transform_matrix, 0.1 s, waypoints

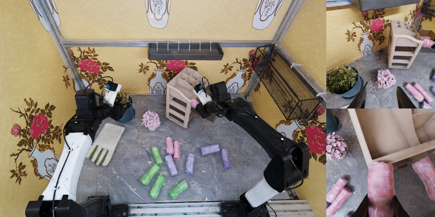R 415 -136 245, 62 29 -73, 52 -85 11, 28. L 367 216 345, 77 -54 -35, -57 -82 0, 45. Camera -140 63 885, 65 -2 -76, -2 -100 1
right matrix: 0.589 0.523 0.617 0.415 0.450 -0.846 0.288 -0.136 0.672 0.108 -0.733 0.245; gripper: 0.028
left matrix: 0.290 -0.574 0.766 0.367 -0.199 -0.819 -0.539 0.216 0.936 0.004 -0.351 0.345; gripper: 0.045

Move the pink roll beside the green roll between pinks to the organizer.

right matrix: 0.648 0.521 0.555 0.410 0.472 -0.847 0.245 -0.146 0.598 0.103 -0.795 0.216; gripper: 0.000
left matrix: 0.294 -0.571 0.767 0.368 -0.198 -0.821 -0.535 0.217 0.935 0.006 -0.354 0.345
